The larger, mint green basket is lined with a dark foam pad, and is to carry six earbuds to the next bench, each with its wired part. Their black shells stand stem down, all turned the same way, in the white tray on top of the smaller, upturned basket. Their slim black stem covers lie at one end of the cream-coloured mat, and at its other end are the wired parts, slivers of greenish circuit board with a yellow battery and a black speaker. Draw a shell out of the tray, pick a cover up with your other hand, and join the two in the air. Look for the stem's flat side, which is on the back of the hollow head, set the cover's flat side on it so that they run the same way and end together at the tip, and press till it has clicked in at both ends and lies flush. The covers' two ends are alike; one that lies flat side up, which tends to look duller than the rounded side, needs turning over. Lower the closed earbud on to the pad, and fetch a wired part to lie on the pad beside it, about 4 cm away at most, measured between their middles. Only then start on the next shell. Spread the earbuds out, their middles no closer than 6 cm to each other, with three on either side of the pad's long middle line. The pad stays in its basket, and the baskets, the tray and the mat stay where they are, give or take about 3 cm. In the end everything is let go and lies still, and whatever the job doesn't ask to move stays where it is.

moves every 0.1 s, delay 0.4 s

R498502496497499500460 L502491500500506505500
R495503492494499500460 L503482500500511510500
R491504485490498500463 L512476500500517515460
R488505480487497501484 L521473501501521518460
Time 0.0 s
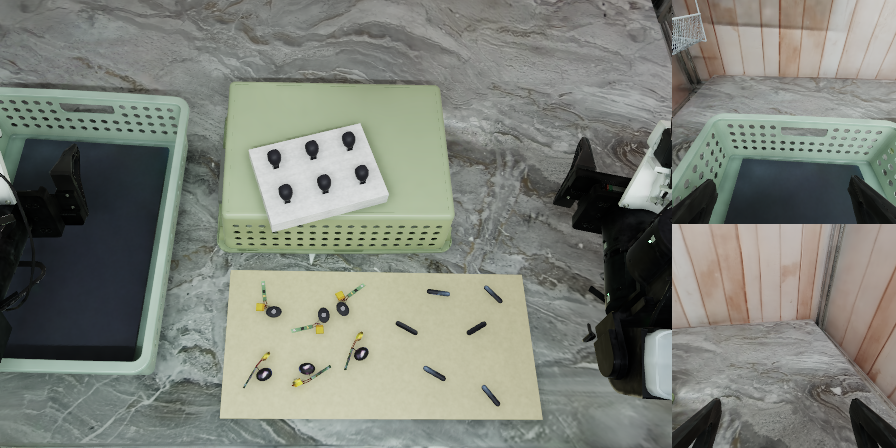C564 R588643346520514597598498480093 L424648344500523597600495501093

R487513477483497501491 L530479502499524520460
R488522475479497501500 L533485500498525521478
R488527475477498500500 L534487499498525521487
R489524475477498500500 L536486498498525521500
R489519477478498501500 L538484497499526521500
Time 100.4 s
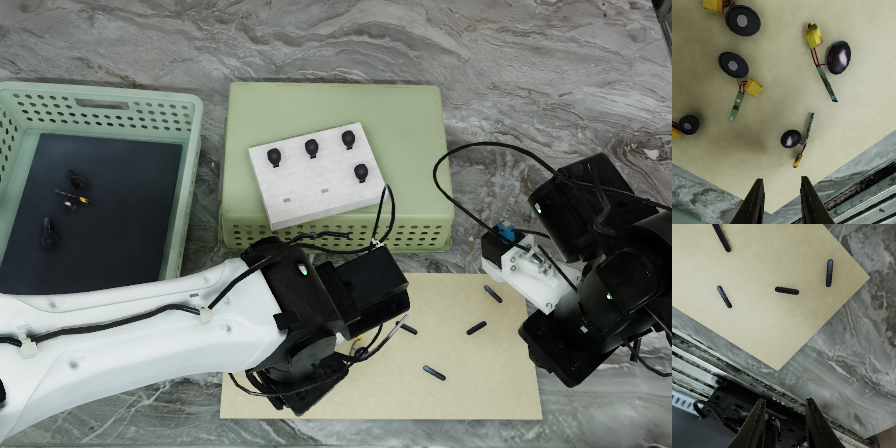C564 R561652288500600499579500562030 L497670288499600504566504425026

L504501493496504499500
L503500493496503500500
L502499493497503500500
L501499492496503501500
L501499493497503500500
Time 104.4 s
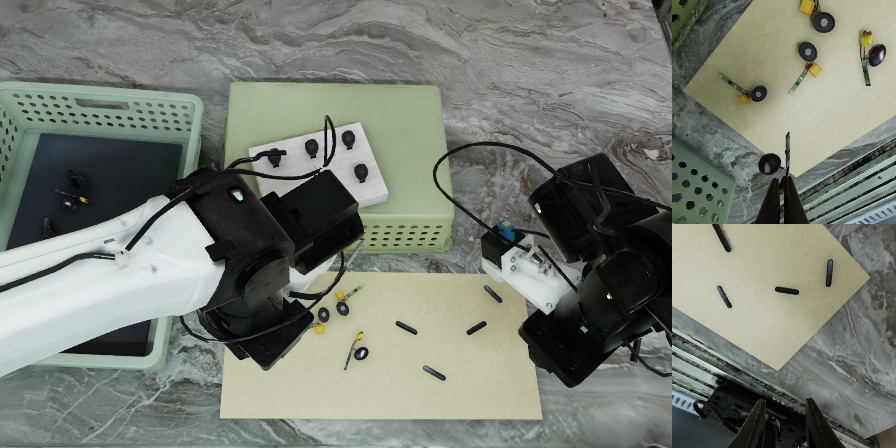C564 R561652288500600499579500562030 L485655297501600501577500436004

L461480516500493500496
L461486518501493500496
L462490518501492499496
L463498518501492499496
L463505517501492499496
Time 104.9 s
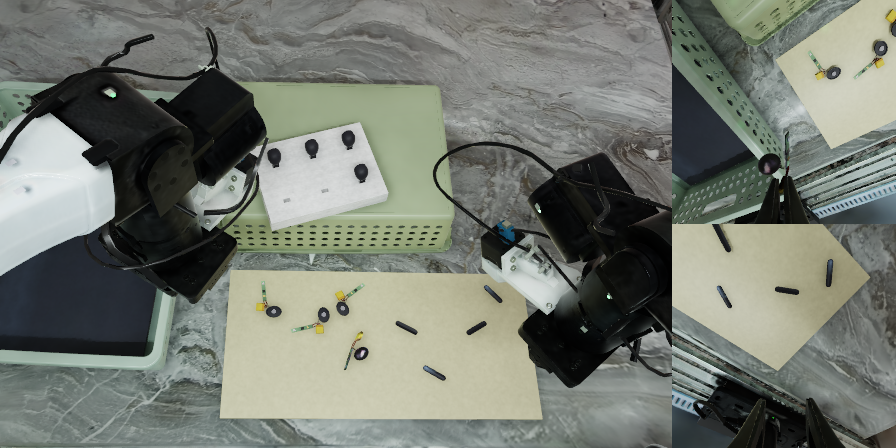C564 R561652288500600499579500562030 L468645306499600499586500449004

L465510517501492499496
L467515517501492499496
L469518520502492499496
L471522520502492499496
L470525521501492500496
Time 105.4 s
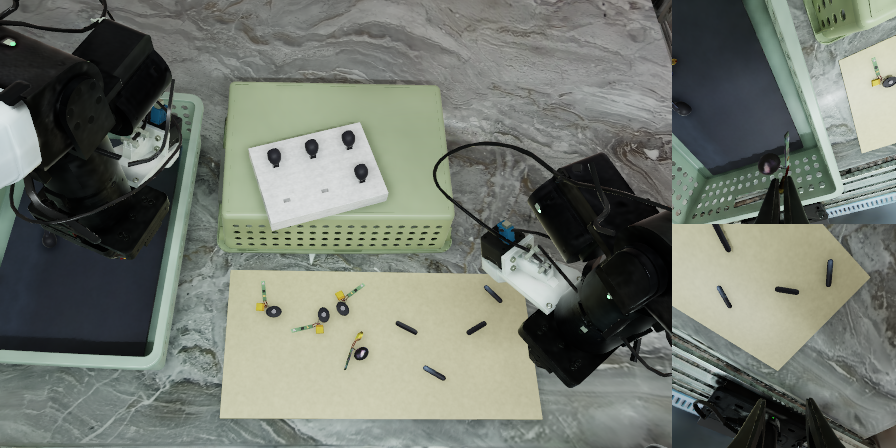C564 R561652288500600499579500562030 L452647314499600497593500462004

L470525522502491499496
L471524522502491499496
L481516515502494499496
L487516513502496500496
L489516510502496500496
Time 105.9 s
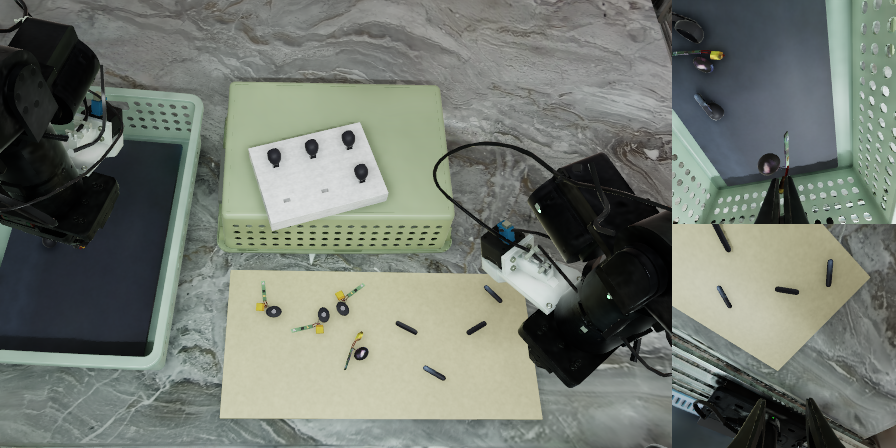C564 R561652288500600499579500562030 L439655321499600497597500475004

L489517508501496500496
L491514506501497500496
L495509504
L498505503
L498504502
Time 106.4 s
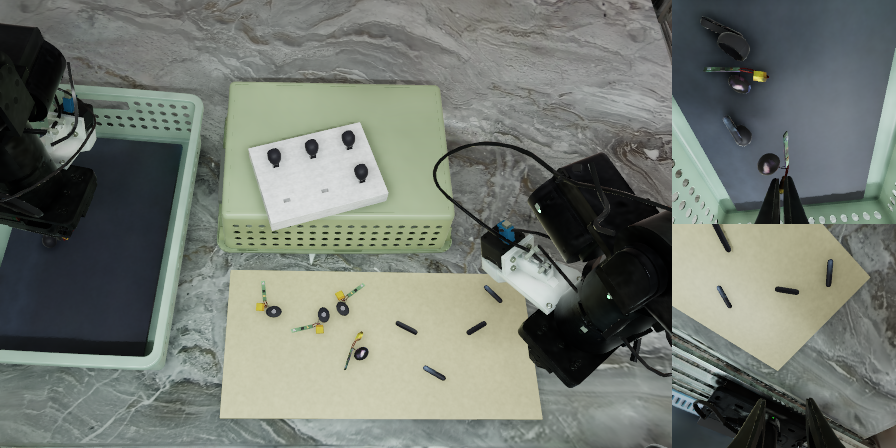C564 R561652288500600499579500562030 L432663325500600498599500483004

L498507501
L498510500
L498512499
L498508500
L498507501
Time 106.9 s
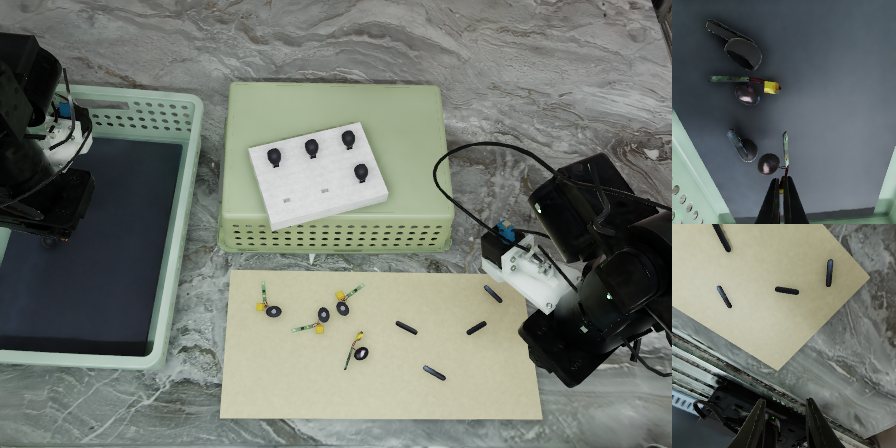C564 R561652288500600499579500562030 L431665327500600499599500484004

L498507501
L498509500
L498509500
L498506500
L498503501
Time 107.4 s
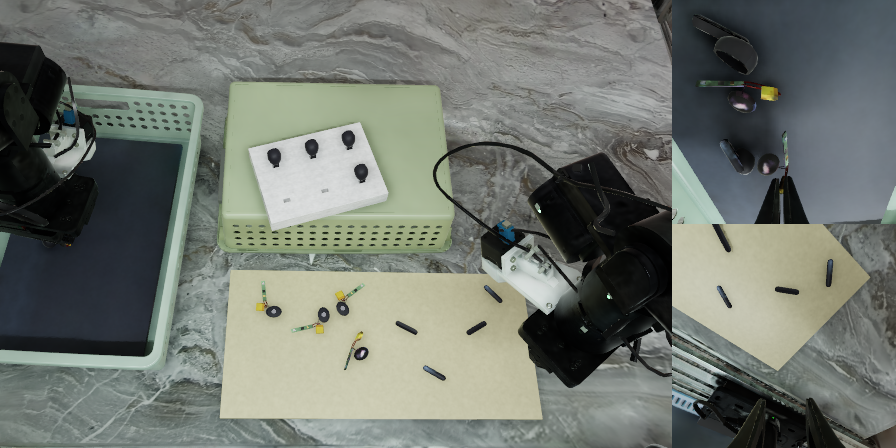C564 R561652288500600499579500562030 L431669327500600499599500484004

hold
hold
L498500499
L498500499
L498500499
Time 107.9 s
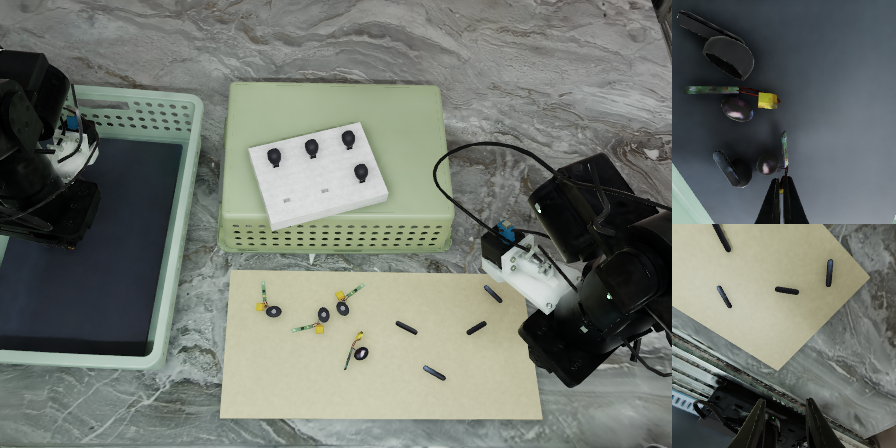C564 R561652288500600499579500562030 L431671327500600499599500484004

hold
hold
hold
hold
L500500499500500500514
L500500499500500500509
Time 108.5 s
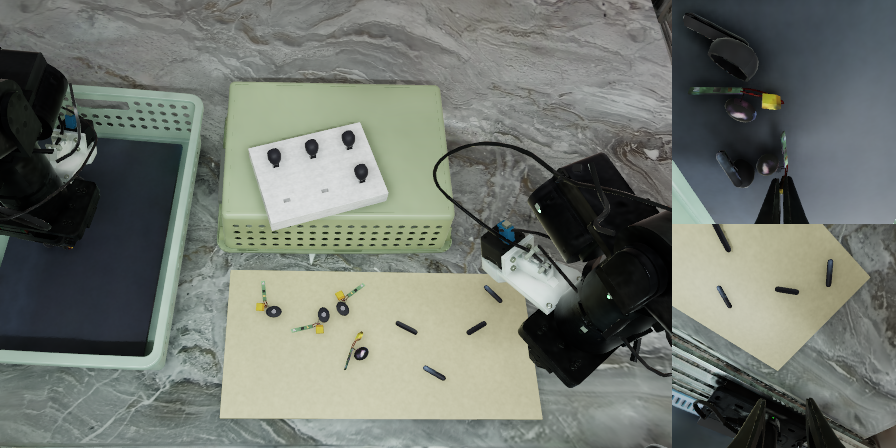C564 R561652288500600499579500562030 L431671327500600499599500484004

L500500500500500500507
hold
hold
hold
hold
R499501500 L501488501501506500500
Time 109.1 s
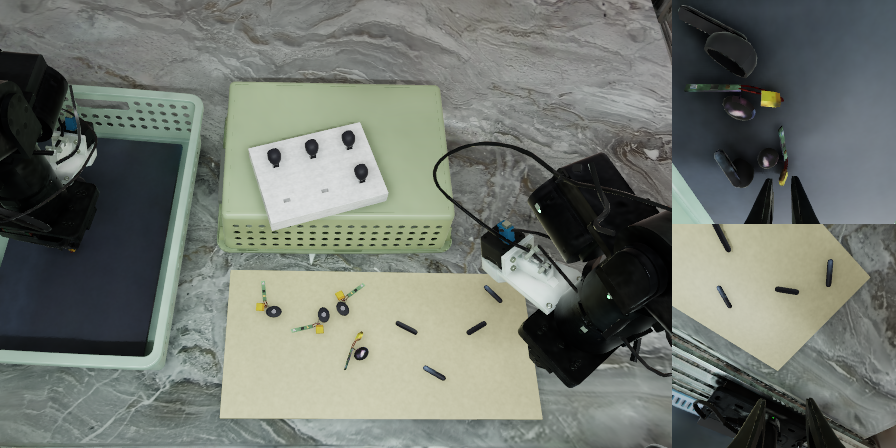C564 R561652288500600499579500562030 L431671326500600499599500484013

R497502500500499500500 L501478501502512501500
R495504500500498500500 L508466505503519501519
R494505500500497500500 L515454509505523501519
R492507500500496500500 L522450511506526502510
R490508501500496500500 L528452508505528502500
R489510501500495500500 L529456505503528503500
R489511502499495500500 L528458504503528503500
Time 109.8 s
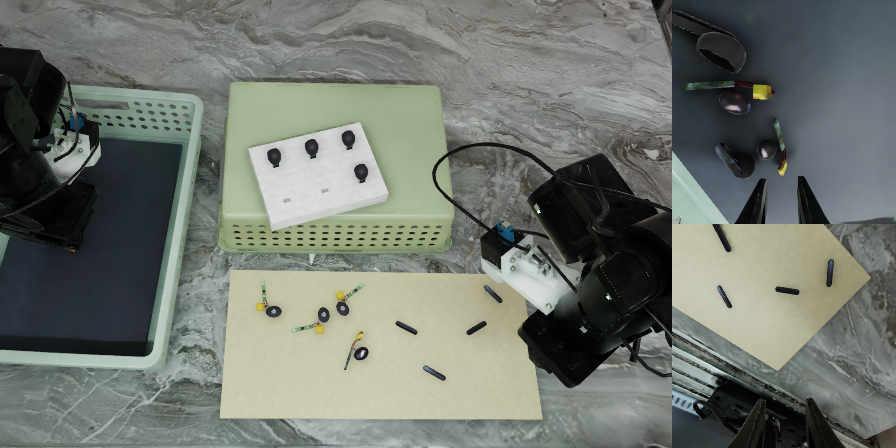C564 R560652288500600499578500562030 L431668326500600499597500474026

R489511502500495500500 L527458505503528504500
R488510502500495500500 L527459505503528504500
R488510502500495500500 L528461505502527504500
R488510502500495500500 L528466505501527504500
R488511502500496500500 L530472504501527505500
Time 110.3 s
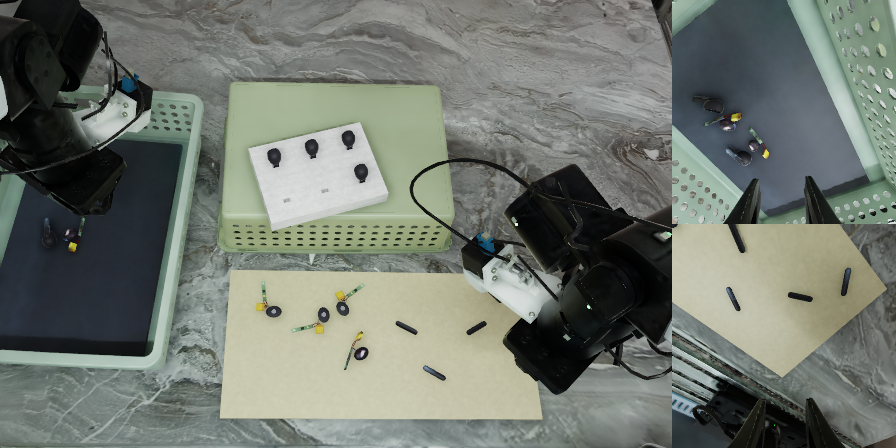C564 R557655288500600499574501567030 L443652331500600505582503443031

R488511502500496500500 L532474504501528505500
R488511502500496500500 L535477505501528505500
R488511502500495500500 L537479507502528504500
R488511501500495500500 L538484508502527504500
R488511501501495501500 L539487508502527504500
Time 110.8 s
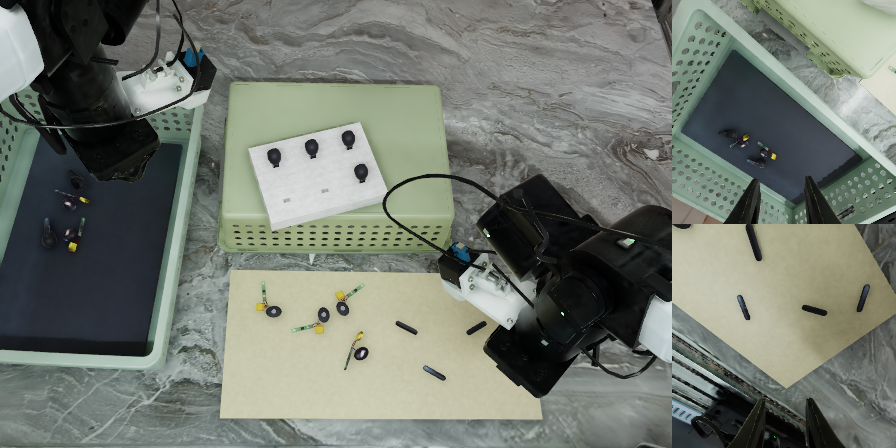C564 R553658288501600498569501572030 L457638334500600510555508417031

R488511502501495501500 L536491507502527504500
R488510502500496500500 L532494506503527504500
R488510502500496500500 L524496504503527504500
R487511501500495500500 L520495504503528504500
R487510501501495501500 L519495505504529503500
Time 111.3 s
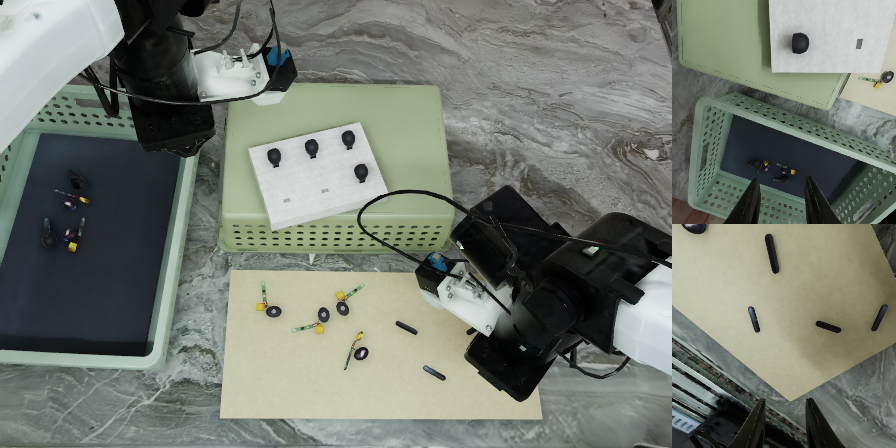C564 R550662287500600499565501576030 L473632339502599513524512404031

R488511501500495500500 L520495505504530503500
R488511501500496500500 L521496505504530503500
R488511501500496500500 L523497506505530502500
R488511501500495500500 L523498505505530502500
R488511501500495500500 L523498505505530502500
